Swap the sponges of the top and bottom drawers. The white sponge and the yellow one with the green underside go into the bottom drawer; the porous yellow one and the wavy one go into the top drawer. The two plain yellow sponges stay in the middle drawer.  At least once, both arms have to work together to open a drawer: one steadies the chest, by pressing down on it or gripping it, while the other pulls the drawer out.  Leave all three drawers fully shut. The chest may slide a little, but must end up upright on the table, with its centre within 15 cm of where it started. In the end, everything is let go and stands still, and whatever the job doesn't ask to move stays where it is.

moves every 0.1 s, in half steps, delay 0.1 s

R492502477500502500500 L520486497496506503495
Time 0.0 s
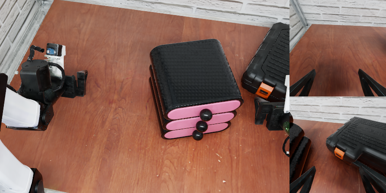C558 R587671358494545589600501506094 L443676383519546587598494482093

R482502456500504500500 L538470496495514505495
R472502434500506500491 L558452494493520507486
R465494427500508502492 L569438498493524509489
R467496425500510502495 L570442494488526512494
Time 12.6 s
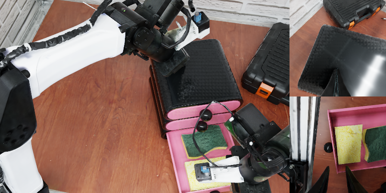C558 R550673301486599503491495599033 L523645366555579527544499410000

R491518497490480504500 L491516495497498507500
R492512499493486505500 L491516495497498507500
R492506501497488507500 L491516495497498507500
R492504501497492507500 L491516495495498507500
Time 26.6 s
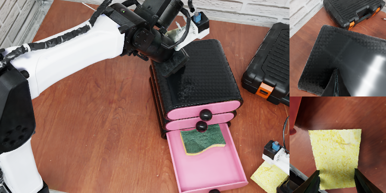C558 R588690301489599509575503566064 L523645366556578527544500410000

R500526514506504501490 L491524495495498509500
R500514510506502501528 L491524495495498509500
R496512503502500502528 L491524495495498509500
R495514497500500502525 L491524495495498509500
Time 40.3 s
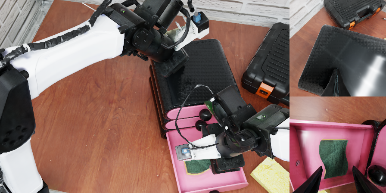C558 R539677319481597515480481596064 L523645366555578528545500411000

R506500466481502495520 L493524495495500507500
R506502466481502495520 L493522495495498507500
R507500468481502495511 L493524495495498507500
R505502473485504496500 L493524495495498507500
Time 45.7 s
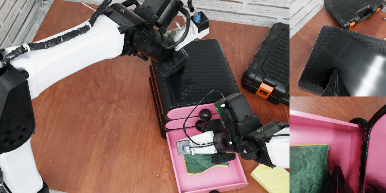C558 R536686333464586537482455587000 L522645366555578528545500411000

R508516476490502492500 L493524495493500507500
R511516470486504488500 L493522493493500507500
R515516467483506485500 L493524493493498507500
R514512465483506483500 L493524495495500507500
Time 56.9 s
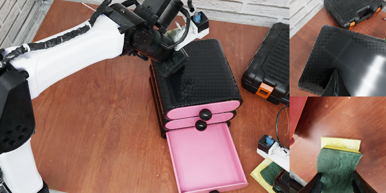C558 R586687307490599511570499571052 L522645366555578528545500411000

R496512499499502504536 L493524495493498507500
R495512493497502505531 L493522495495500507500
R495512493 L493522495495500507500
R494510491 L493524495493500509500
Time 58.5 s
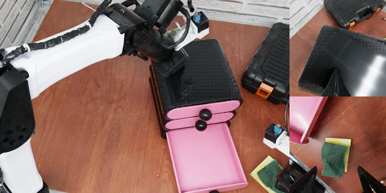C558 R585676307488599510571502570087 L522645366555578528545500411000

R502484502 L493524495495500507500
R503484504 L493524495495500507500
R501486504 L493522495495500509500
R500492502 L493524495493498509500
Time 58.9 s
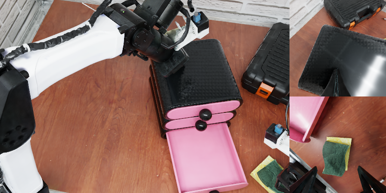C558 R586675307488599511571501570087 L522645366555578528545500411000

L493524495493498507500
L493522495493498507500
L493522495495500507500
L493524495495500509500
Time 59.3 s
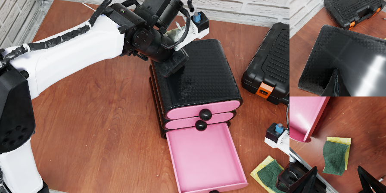C558 R585674307488599511571501570087 L522645366555578528545500411000

L493524495493500507500
R481492509507506503500 L493524495493498507500
R462482517513512506500 L493522495493498507500
R440470527520518509495 L493522495495500507500
R427464533525526514495 L493522495495500507500
R431468534523530514500 L493524495493500509500
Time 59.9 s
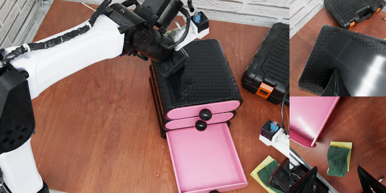C558 R576670309485597520574498567083 L522645366555578528545500411000

R431464536525536516495 L493522495493498507500
R432462540527538518495 L493522495495498507500
R438464539527538516500 L493524495495500509500
R438462543531540515495 L493524495493500509500
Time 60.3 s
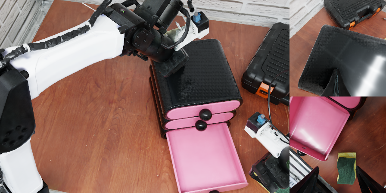C558 R566666311481593530580497560079 L522645366555578528545500411000

R437460547531544517495 L493522495495500507500
R443460546531540515500 L493522495493498507500
R442456553534544519495 L493524495493498507500
R439452557538546518495 L493524495495500509500
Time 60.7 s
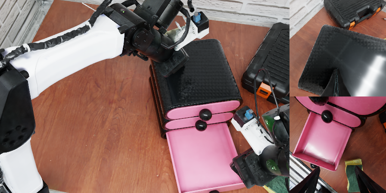C558 R555662313480589541586496550072 L522645366555578528545500411000

R442454555536542518500 L493524495495500509500
R440454563538544520494 L493524495493500507500
R439454569542546521494 L493522495493498507500
R444456564540540519500 L493522493493498507500
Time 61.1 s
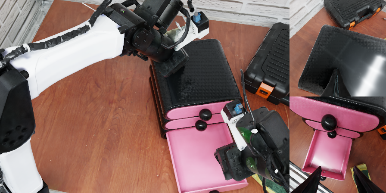C558 R545659317482582554593495538065 L522645366555578528545500411000

R454464573536536518495 L493524493495500509500
R467470579531532517495 L493524495495500509500
R469476578529526515500 L493522495493500507500
R471478568525520514500 L493524495493498507500
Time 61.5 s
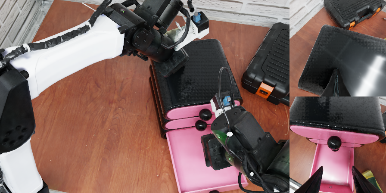C558 R539658324486576564596496526061 L522645366555578528545500411000

R478478559522516512500 L493522495493498507500
R483478554520512511500 L493522495495500509500
R488480549518510509500 L493522493495500507500
R492482546515508507500 L493524495493500507500
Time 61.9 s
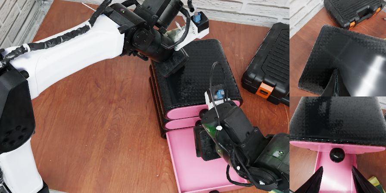C558 R537658329486573567597497523061 L522645366555578528545500411000

R489484542513506506500 L493524495493498507500
R489486541513506506500 L493524493493498507500
R488488539511504504500 L493522493495500507500
R489488532511502504500 L493524495495500509500
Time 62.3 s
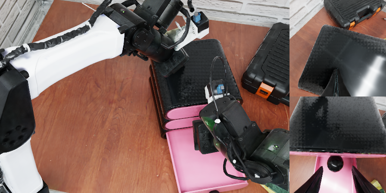C558 R536659333487572568598498520061 L522645366555578528545500411000

R490486526511502504500 L493522495495500507500
R489484520511500504500 L493524495493498507500
R489484520511500504500 L493524495493498507500
R491486518511502504500 L493522495495500509500
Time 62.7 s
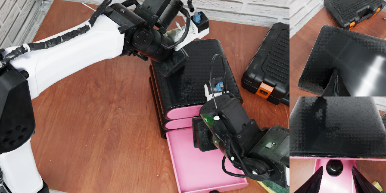C558 R536659334487572569598498520061 L522645366555578528545500411000

R491486518511502504500 L493524495493500509500
R493488515509502505500 L493524495493500507500
R496492513506502501500 L493522493493498507500
R499496508 L493522493493498507500
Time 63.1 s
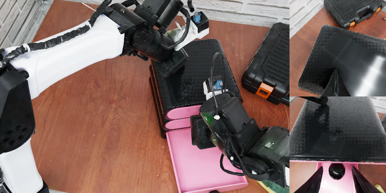C558 R535657335485569571598500521061 L522645366555578528545500411000

R503498506 L493524495493500509500
R505498503 L493524495495500509500
L493522495495500507500
L493522495493498507500
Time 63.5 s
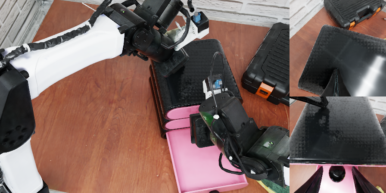C558 R535657336486568572598499520061 L522645366555578528545500411000

L493522495493498507500
R502500498500500500462 L493524495495500509500
R500500498500500500462 L493522495495500509500
R500500498500500500480 L493524495493500507500
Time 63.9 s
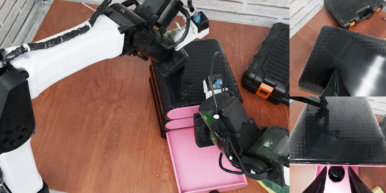C558 R535657336486568572598499520031 L522645366555578528545500411000

R502500500500500500493 L493522495493498507500
R502500500500500500492 L493522493493498507500
R502500498500500500492 L493522495495500509500
R508500474494500499490 L493524493493500509500
R512500449487500498490 L493524495493500507500
R521502421481502495490 L493522495493498507500
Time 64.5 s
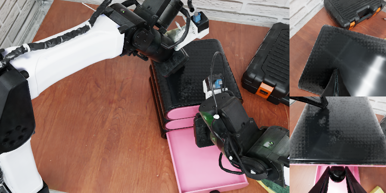C558 R535657335486569571598499520031 L522645366555578528545500411000

R528504402477502494490 L493522495493498507500
R527504408477502494490 L493522493493500507500
R527502408477504496490 L493524493495500507500
R528502406477504496490 L493524493495500507500
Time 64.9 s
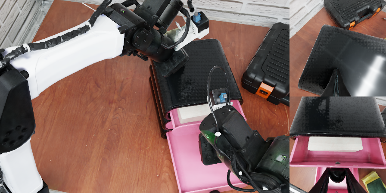C558 R537657322487576564598499521031 L522645366555578528545500411000

R529504408477504494490 L493524493493500509500
R528504406475504494490 L493524495493500509500
R530504403473504495490 L493522495493498509500
R529502408475504494490 L493524495493498507500
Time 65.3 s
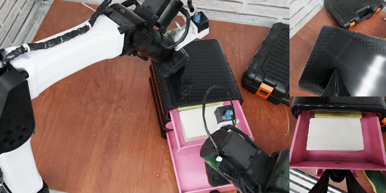C558 R540657309489582557598498521031 L522645366556578528545500411000

R531502409475504494490 L493524495493500509500
R531502411475504494490 L493522493493500509500
R527502432479504496490 L493522495493500507500
R523502455483506497490 L493522495493498507500
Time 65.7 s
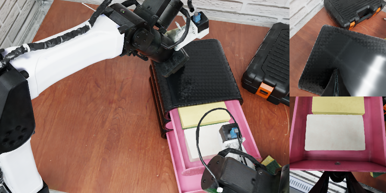C558 R542657298491586550598498521031 L522645366556578528545500411000

R518502475487506498490 L493522495493500509500
R517500481489504498490 L493524495493500509500
R513500483492506499515 L493522495493500507500
R513500483492506499515 L493522495493498507500
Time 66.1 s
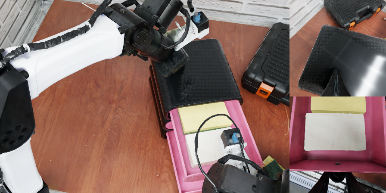C558 R542657296491587548598499521033 L522645366556578528545500411000

R512500488494504499512 L493522495493498507500
R507506491 L493522495493500509500
R501506494 L493522495493500509500
R502506498 L493522493493500507500
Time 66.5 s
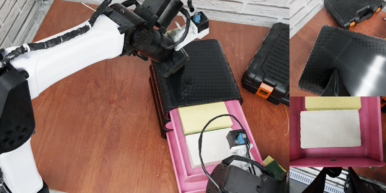C558 R544657295492589546598499518044 L522645366555578528545500411000

R501482492497490496500 L493522495493498507500
R502460486497484496500 L493524495493498507500
R504422475495472497500 L493522493495500509500
R506400466495462495500 L493524493495500509500
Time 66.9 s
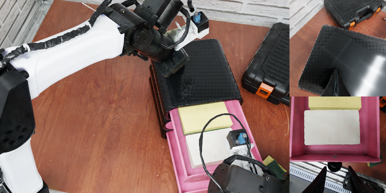C558 R543651293490589544597500523045 L522645366555578528545500411000

R511422480494454491505 L493524495493500507500
R511458496495448485505 L493524495493498507500
R510496512494446479507 L493522493493498507500
R502504522496442478500 L493522493495500507500
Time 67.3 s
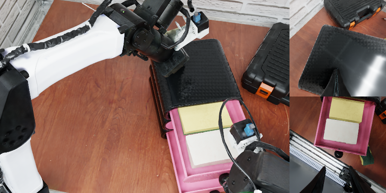C558 R544641292484591539591499541051 L522645366555578528545500411000

R488502526497436482506 L493524495493500509500
R480500528498432486500 L493524495493500509500
R475498531498432490507 L493522493495500507500
R473496531501432492505 L493522495493498507500
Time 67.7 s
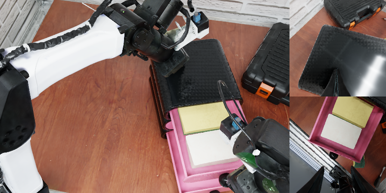C558 R546641296484594530578493562058 L522645366555578528545500411000

R471496533501432494507 L493524495493498507500
R471496533501432494505 L493524495495500509500
R472496535501432494507 L493522495495500507500
R472496535501432494500 L493522493495500507500
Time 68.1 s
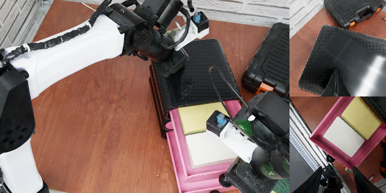C558 R544641301483596523558491581066 L522645366555578528545500411000

R474496535501434494506 L493524495493498507500
R478498534499434494500 L493524495493498507500
R481500532499434494507 L493524493493500509500
R485502531497436492505 L493524495495500509500
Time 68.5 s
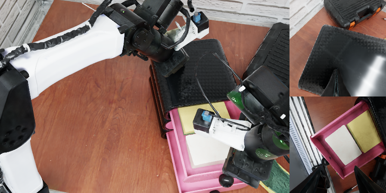C558 R542641306482597517533490594074 L522645366555578528545500411000

R487502529497436492507 L493522495495500507500
R486502527496436490500 L493524495493498507500
R489512518493442493500 L493522495493498507500
R492520510491448495500 L493524495493500509500
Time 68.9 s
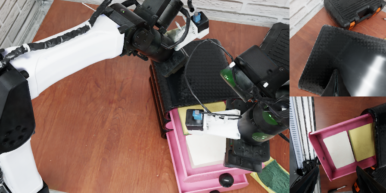C558 R540641311483598510506491599080 L522645366555578528545500411000

R496526503489458496500 L493524495495500509500
R496520501490466500500 L493522493495500507500
R496520499490472500500 L493522493493498507500
R496520499490476502500 L493524495493498507500
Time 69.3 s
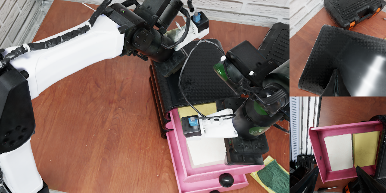C558 R540644312485599504490494599080 L522645366555578528545500411000

R494520499490478502500 L493524495493500509500
R496520499490482502500 L493524495493500509500
R495516497492488501500 L493522495495500507500
R497512496494492501500 L493522495493498507500
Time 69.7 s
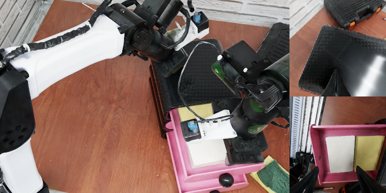C558 R539646312485599501483497598080 L522645366555578528545500411000

R497510496494494503500 L493524495493498507500
R497510496494494503500 L493522495495500507500
R497510496494496503500 L493522495495500509500
R497510496494496503500 L493524493493500507500
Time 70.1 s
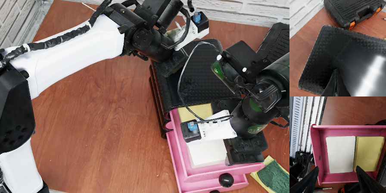C558 R539646312485599501482497598080 L522645366555578528545500411000

R497510496494496501500 L493522493493498507500
R500510498 L493522495493498507500
R500510498 L493524495493500509500
R502506498 L493524495495500507500
